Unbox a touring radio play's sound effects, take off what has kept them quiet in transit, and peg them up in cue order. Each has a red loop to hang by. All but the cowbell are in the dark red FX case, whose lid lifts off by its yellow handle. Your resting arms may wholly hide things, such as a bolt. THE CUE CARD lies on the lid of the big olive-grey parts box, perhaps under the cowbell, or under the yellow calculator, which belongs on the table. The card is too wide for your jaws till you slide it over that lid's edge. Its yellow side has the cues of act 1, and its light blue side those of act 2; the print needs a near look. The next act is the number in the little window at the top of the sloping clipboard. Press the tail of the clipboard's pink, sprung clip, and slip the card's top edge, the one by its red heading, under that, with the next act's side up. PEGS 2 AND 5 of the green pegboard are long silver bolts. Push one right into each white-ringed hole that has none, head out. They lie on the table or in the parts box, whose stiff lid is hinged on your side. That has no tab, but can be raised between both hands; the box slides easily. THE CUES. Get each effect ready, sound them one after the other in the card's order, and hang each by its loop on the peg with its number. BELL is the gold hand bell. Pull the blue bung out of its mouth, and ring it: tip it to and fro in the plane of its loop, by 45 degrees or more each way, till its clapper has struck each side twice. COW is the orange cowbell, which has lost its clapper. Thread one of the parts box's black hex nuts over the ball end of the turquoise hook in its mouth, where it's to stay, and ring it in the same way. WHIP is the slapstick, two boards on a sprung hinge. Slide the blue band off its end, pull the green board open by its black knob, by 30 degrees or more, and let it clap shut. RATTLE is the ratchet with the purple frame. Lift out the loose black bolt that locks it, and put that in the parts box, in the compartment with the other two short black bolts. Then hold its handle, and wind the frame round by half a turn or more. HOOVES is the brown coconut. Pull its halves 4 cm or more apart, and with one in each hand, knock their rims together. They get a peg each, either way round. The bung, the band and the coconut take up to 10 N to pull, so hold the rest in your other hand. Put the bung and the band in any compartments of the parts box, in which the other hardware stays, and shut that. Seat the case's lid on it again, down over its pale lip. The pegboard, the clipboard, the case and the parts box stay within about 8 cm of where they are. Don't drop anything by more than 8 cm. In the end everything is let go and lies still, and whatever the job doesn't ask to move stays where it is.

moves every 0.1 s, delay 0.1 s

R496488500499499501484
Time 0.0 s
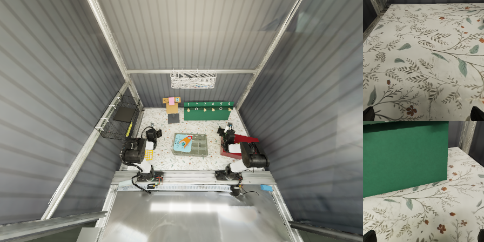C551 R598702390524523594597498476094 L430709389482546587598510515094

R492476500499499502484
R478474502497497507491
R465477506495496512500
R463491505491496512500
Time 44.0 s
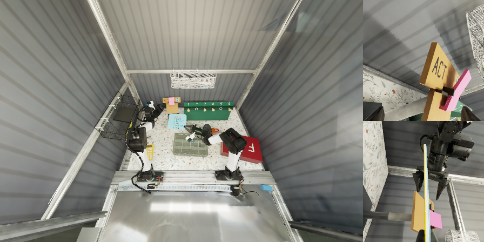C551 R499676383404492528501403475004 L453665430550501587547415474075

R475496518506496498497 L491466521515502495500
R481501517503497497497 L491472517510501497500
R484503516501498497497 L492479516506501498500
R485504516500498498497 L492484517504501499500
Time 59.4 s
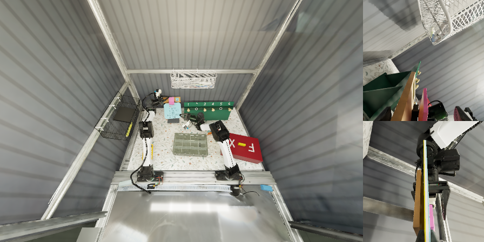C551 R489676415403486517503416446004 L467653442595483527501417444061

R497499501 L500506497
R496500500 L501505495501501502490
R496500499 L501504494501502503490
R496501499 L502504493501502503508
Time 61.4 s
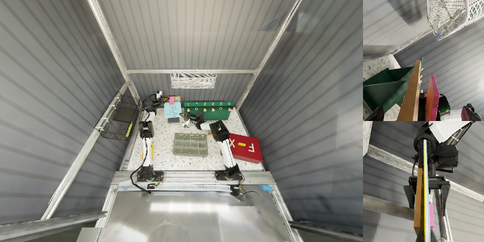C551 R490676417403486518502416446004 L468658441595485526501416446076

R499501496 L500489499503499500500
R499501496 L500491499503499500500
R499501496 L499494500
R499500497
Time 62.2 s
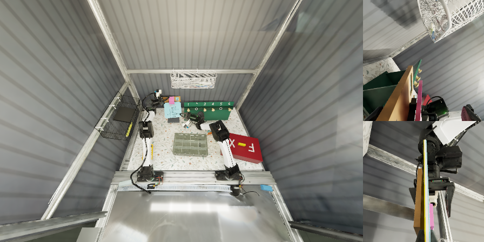C551 R490676417403486518502416446004 L468654441595484526502418443076

L500504501
L500504501
L500504501
L500504501
L500504501
R499500499499499499529 L497505502499493500500
R500500499499499499529 L495507504499487500500
R499502498498498499520 L489505504499480500500
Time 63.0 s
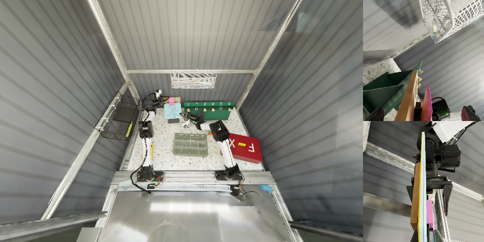C551 R490674417403484519503418443021 L467656441594484529503417445076

R497508497495496497500 L485496504503476501500
R501509496493496497500 L479493504505473501500
R506510495492496497500 L477494504505472502500
R513511494491496497500 L474498504504472502500
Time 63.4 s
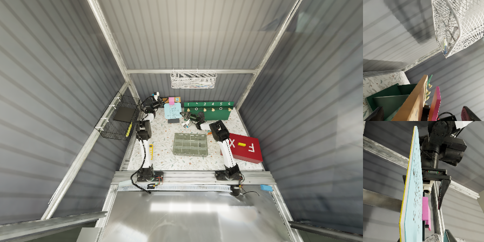C551 R490673417404482520503419442031 L463656441584485553517416449076

R519512493489496497500 L472499504503472502500
R524513493488496497500 L468498504503472502500
R525513492488496497500 L465497503503472502500
R525510491490495497500 L469496497503476501500
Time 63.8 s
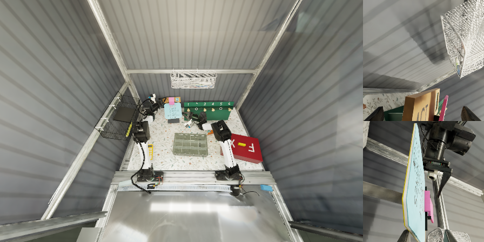C551 R497674418404484521502416446031 L456658442566487574532416456076

R524509490491495497500 L473497493503479501500
R520511490491495497500 L484499482503486501500
R518514490491495497500 L495499472504491501500
R510517492491495497500 L503498465501493502500
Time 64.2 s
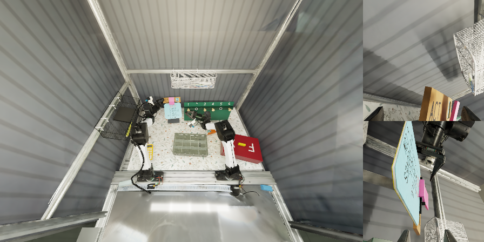C551 R504670417404484521502416446031 L450661439553490584540415465076

R505518493491495497500 L508494462499492502500
R501519493491496497500 L510493462495490502500
R500520494490496497500 L510497463490487502500
R500520495490496497500 L505507465485485501500
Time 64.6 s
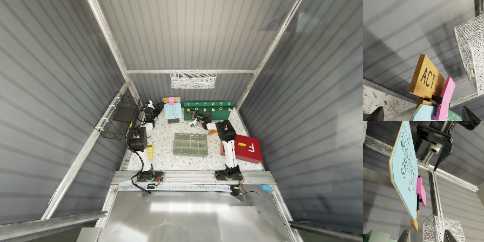C551 R506670416404483520503416446031 L452660427544496590544414475076

R500519495490496497500 L501517467481483501500
R500518496491497497500 L499525468479483501460
R500515498493498497500 L498529469477482500460
R500509500495499498500 L496531469476482500477
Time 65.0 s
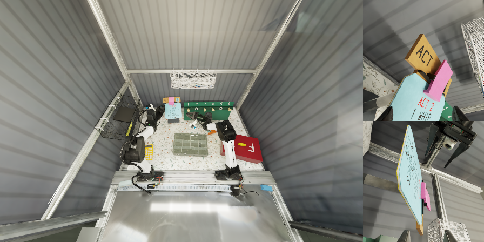C551 R506674414403486518503413451031 L456660415528513595548412498037

R500504501 L495531469475481499500
R500502501 L492533469475481499500
L491535468475481499500
L489534470475481499500
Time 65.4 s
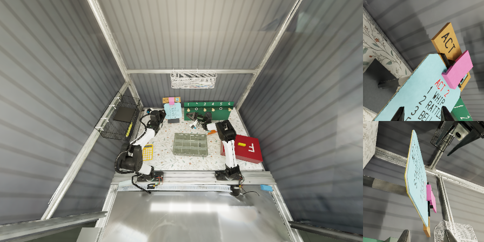C551 R506675415402488518503411454031 L456665406513531594548415521035

L488530471476480498500
L487524473477480498500
L486521474478480498500
L483523474478480498500
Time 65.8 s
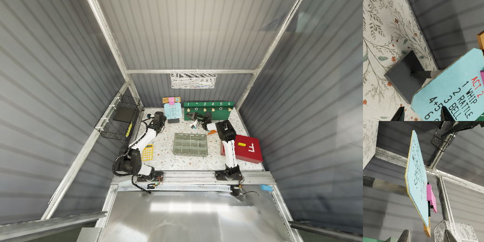C551 R506675415402488518503411454031 L454672398497552585542423549035

L482526474478480499500
L481532474477480499500
L481536476475480499500
L479540477474480499500
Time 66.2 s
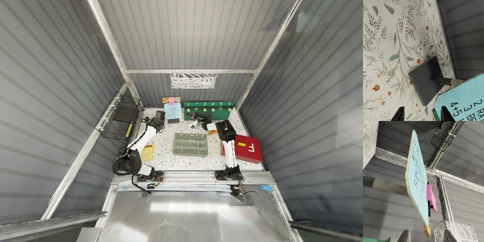C551 R506675415402488518503411454031 L449676390482568571529435570035

L478541477474480499500
L475540476474480500500
L471539477474480500500
L470539478474480500500
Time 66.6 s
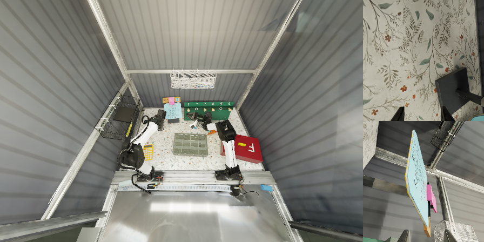C551 R506675415402488518503411454031 L444683386473580553517450585035

L470539477474480500500
L470540477473480500500
L471538477474481499500
L480531480479486499500
